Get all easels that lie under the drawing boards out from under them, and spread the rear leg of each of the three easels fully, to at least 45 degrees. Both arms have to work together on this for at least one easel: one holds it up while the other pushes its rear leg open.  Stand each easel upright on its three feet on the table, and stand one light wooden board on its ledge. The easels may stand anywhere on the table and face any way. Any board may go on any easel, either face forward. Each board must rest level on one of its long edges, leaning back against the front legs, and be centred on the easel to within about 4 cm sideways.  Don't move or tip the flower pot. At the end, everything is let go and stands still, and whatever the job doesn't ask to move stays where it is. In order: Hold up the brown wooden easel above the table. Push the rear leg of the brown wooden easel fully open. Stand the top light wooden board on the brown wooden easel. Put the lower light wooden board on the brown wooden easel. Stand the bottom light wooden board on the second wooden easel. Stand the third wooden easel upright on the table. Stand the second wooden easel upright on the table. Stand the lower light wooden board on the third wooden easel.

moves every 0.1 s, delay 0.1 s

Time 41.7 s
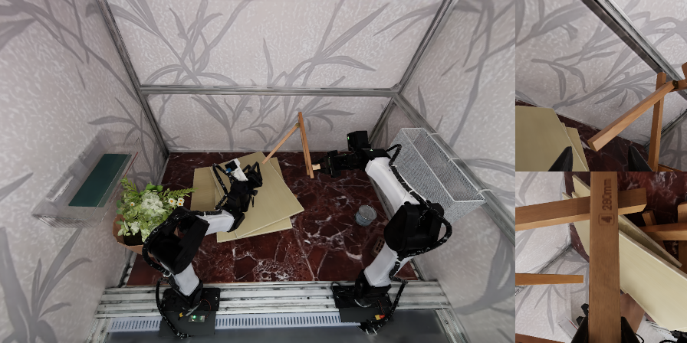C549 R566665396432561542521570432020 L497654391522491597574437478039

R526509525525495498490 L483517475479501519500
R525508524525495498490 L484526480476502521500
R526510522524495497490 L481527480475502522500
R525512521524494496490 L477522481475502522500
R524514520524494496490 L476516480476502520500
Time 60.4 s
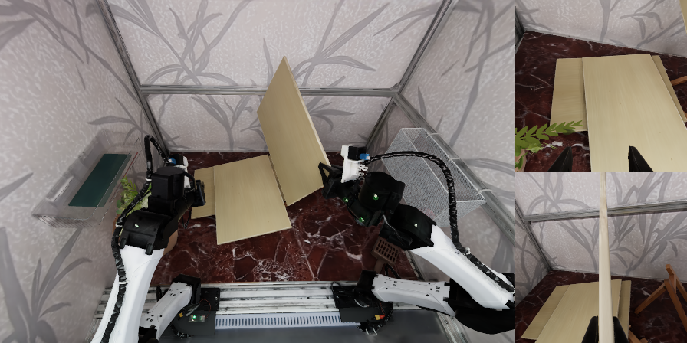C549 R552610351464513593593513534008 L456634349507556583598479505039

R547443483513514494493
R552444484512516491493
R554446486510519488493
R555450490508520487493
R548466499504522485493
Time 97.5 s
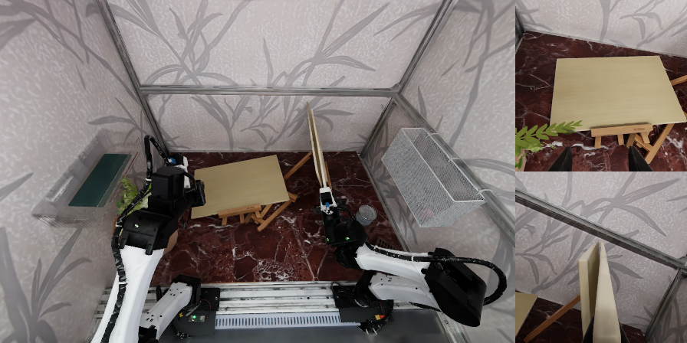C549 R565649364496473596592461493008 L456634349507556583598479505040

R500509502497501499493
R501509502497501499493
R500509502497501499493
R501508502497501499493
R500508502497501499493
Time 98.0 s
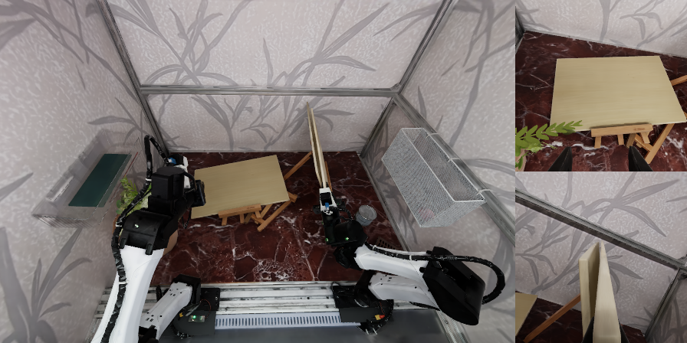C549 R565649364496473596592461493008 L456634349507556583598479505040

R501508502497501499493
R501508502497500499493
R501508502497500499493
R500508501497500499493
R499507501497500499529
R499507501497500499529
R500505501498500499522
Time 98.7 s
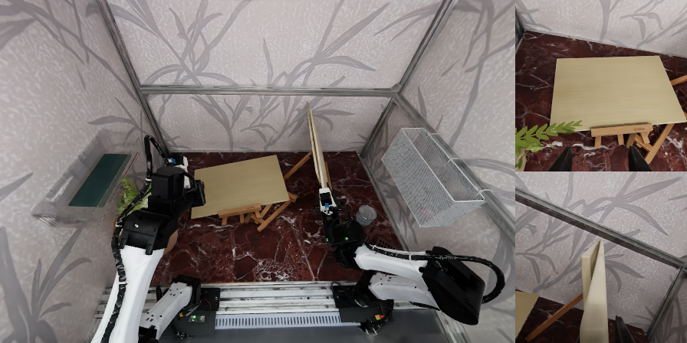C549 R565652364495476597592460495035 L456634349507556583598479505040

R501496500
R501491499
R501491499503501500500
R495479496503501500500
R489466493503501500500
R485454490503501501500
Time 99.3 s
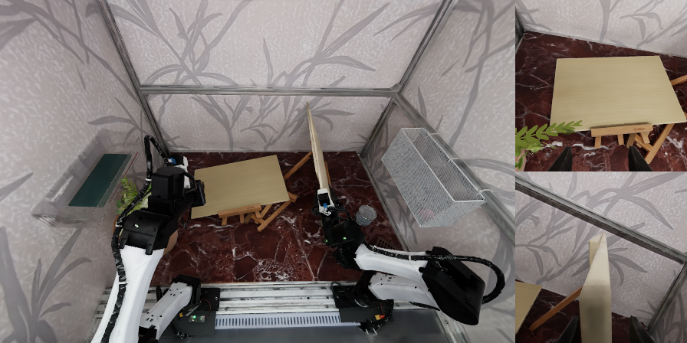C549 R564650364496477597591460495036 L456634349507556583598479505040

R482451489
R483458490
R483464491498502496500
R484470486499499490515
R486474481501497486515
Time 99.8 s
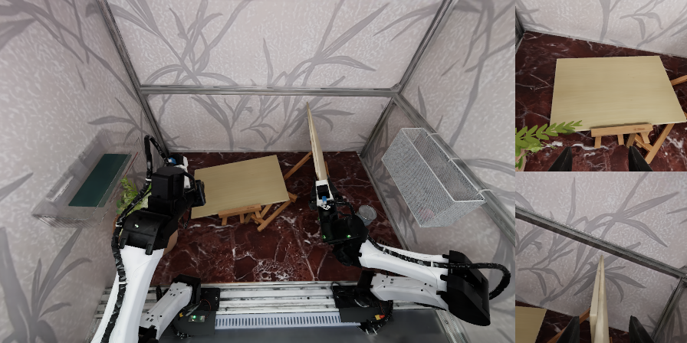C549 R556633359494474596592462495042 L456634349507556583598479505040

R487486477503493481508
R485494477505491478500
R480505480505488475500
R473516482505485473500
R467527486504484472500
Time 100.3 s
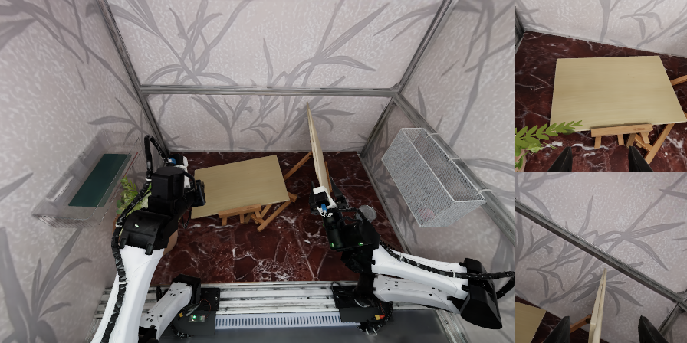C549 R553630351479472594583444502050 L456634349507556583598479505040

R463533489504483472500
R464539493503484473500
R466542496501485474500
R474533498501488480500
R480534500500489481500
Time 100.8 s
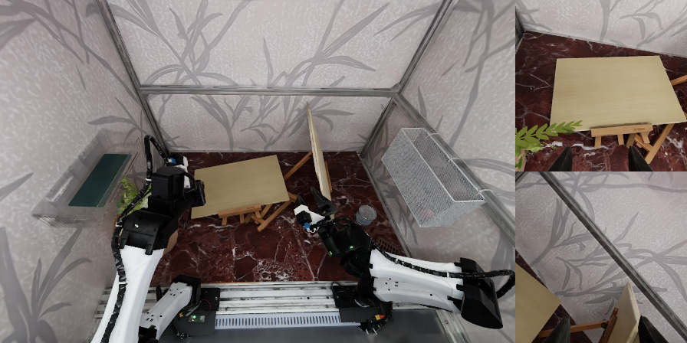C549 R542644349456482588560421514050 L456634349507556583598479505040

R484536502500490482500
R486537503499491483500
R487541503498491482500
R490542503497491482500
R493539503498492483500
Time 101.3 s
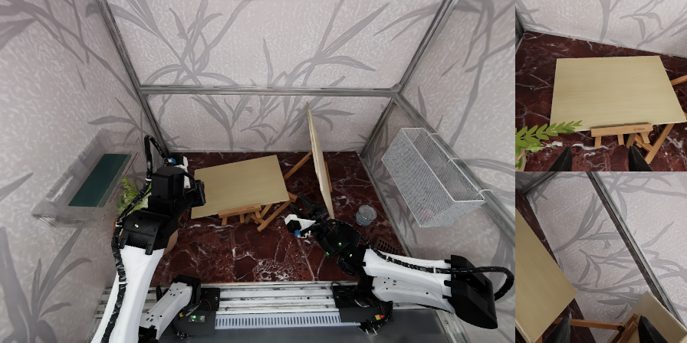C549 R539657351447495585541411520050 L456634349507556583598479505040

R495543503497492483500
R496545502497491482500
R498541502497492483500
R499541503497492482500
R501541505497491481500
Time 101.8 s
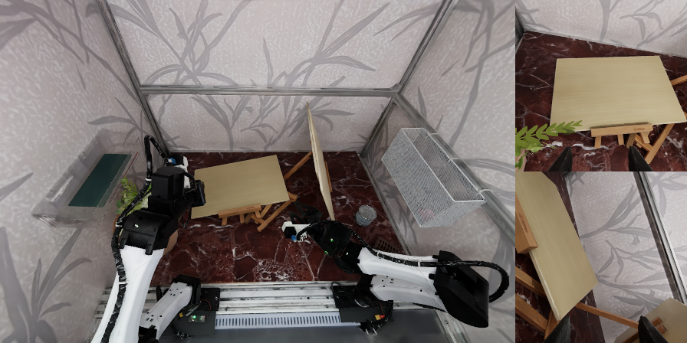C549 R539674354443512581520406528050 L456634349507556583598479505040

R501535504497492484500
R499535507498492481500
R496534510499491479500
R493534519500492475500
R488525523502492477500
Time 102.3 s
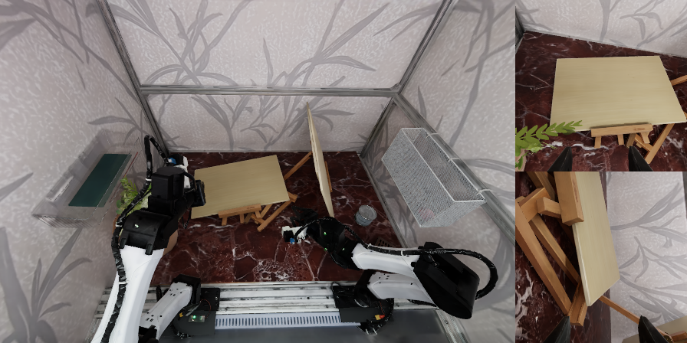C549 R541691359444532577493406535050 L456634349507556583598479505040

R486510520504492483500
R487504518504493487500
R489503517504495490500
R489503517503496491500
R490503515502497492500
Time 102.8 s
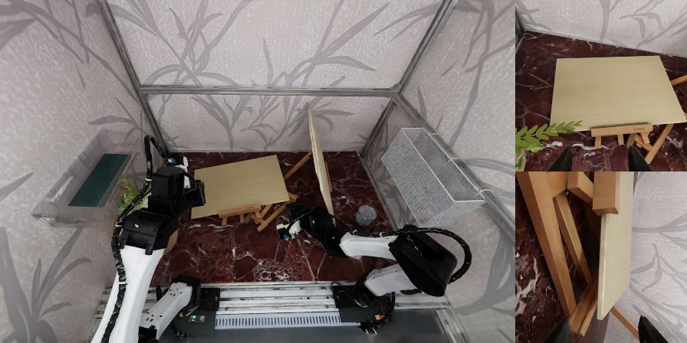C549 R537695366447541574474409532050 L456634349507556583598479505040

R492501513502497494500
R493500512502498495500
R495502512502498495500
R494502511502498495500
R495501512502498496500
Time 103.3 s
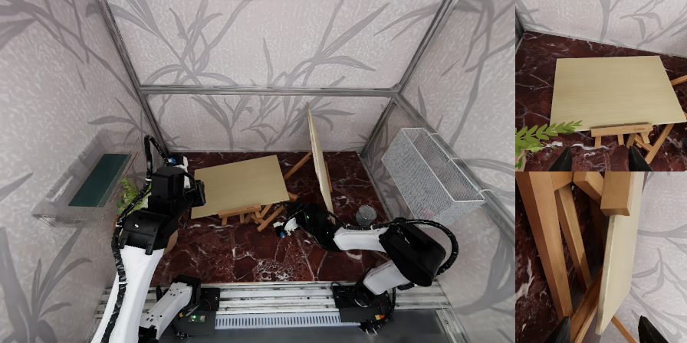C549 R535697369449544574468410531050 L456634349507556583598479505040

R495499510502499497500
R496498508
R496497506
R497497505
R497497504
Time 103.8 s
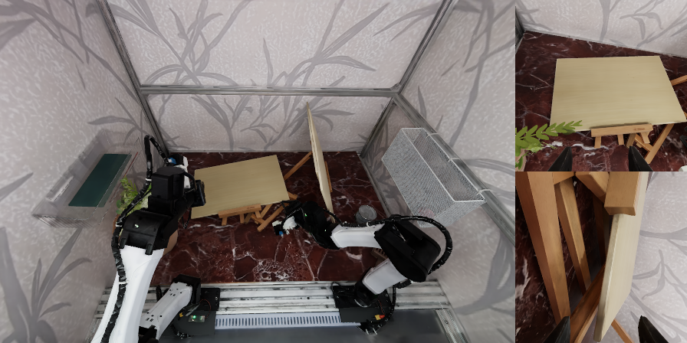C549 R534698371449544574466411529050 L456634349507556583598479505040

R497497504
R497497504
R497498504
R499499502
hold
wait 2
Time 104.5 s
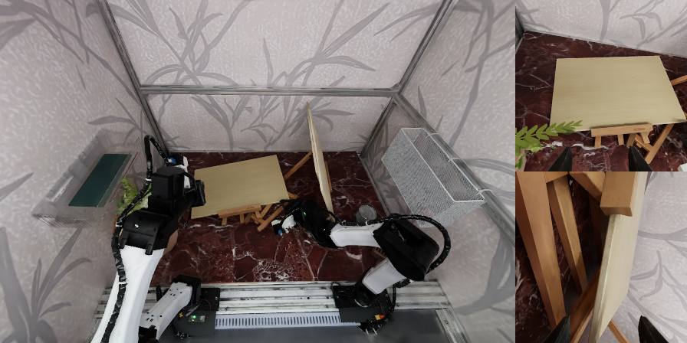C549 R534697372449544574465411529050 L456634349507556583598479505040

R495503507
R489506514500500502500
R483509522
R480508525501499503500
R478505528502499504500
R478503527503499505500
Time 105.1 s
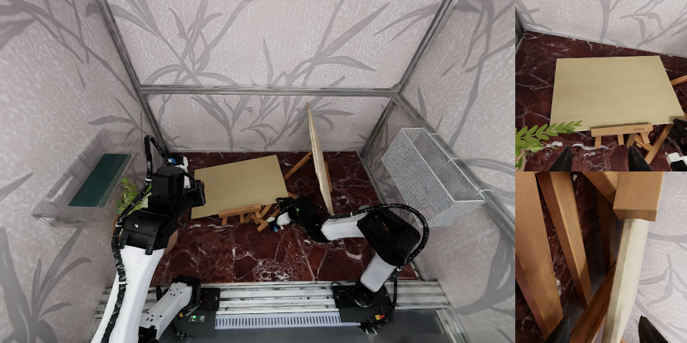C549 R529703380451546574464412531050 L456634349507556583598479505040

R483501520503499504500
R485501515502499504500
R487500513502498503500
R488499511502498503500
R492498506502499503500
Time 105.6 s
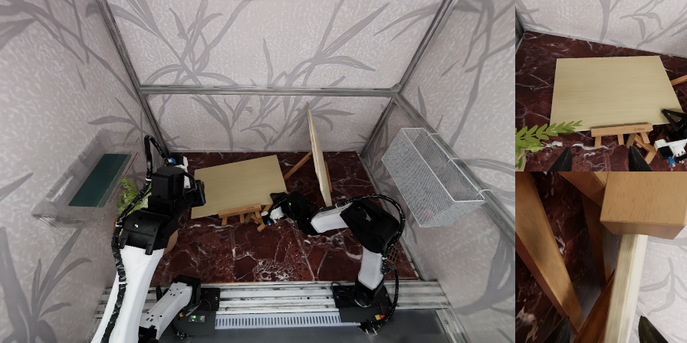C549 R524706387450545574465411530050 L456634349507556583598479505040

R495497502502499503500
R496496500501499502500
R496497500
R496498500
R496498500
R496494500505498505500
R495491501508498507500
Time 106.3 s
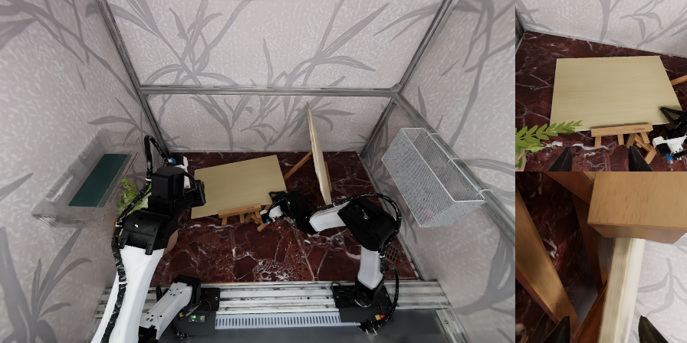C549 R523705388449543575466410529050 L456634349507556583598479505040

R495488501511498509500
R498489499512498509500
R498489498513498510500
R498486499514498510500
R499488499510498508468
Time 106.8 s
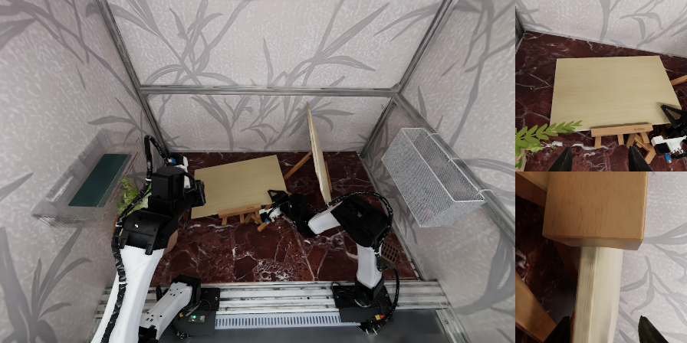C549 R521702389444527578476404516050 L456634349507556583598479505040

R501489498507499505468
R502492498504499503482
R502492498504500502500
R502493498503500502500
R502494498503500502500
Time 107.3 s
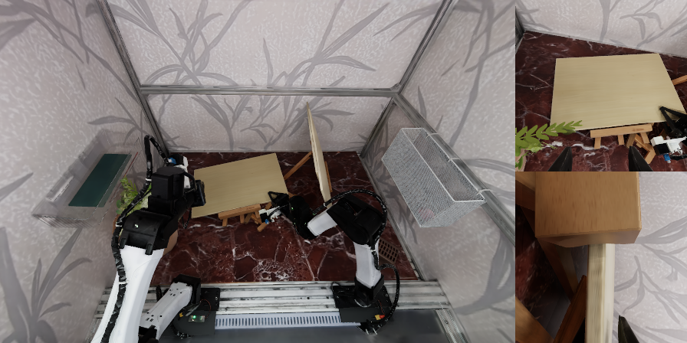C549 R520701389442522579479403512019 L456634349507556583598479505040

R502496498502500501481
R502496499502500501481
R502499500501500500492
R502506499499500497493
R502506499498500497493
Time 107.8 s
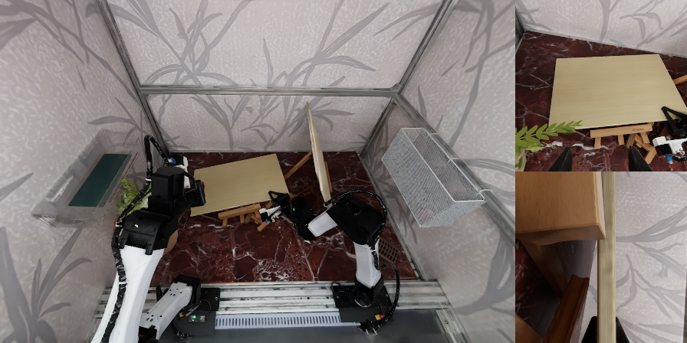C549 R521698389441517579483402508008 L456634349507556583598479505040

R501506499498500497493
R501506499
R501505500
R501505500
R501506499
R501506499
R501505499
R501505499
R501506500
R501507500
R501507500
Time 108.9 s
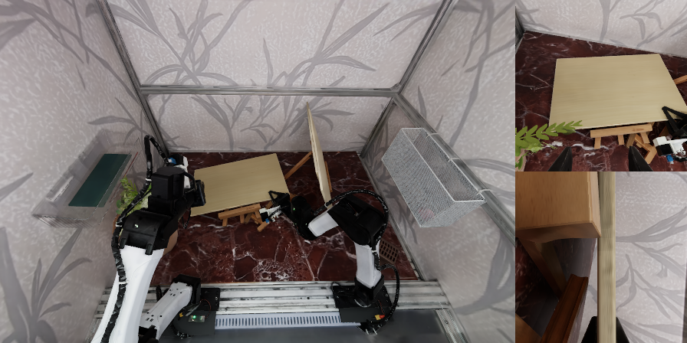C549 R521698389441518579482402509008 L456634349507556583598479505040

R501506500
R501506500
R501505500
R501505500
R501505500
R500505499
R500504500
R500505499
R500504499
R500504499
R500504499
R500504499
R500504499
R500504499
R499491501501500503493
R498478503503500506493
R496466505504500510493
R496454507505500513493
R496442507507501515493
R495432506508501517493
R495418502508503519493
R494422502509503519493
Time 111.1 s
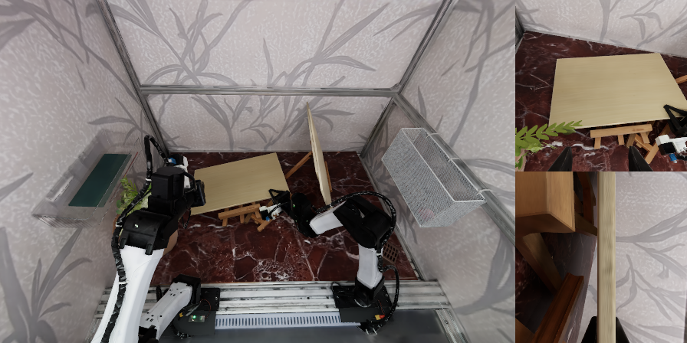C549 R521694389442522578481403512008 L456634349507556583598479505040

R494428503510502520493
R493418502510505522493
R492420503511504523493
R493422503512504522493
R494427506514503523493
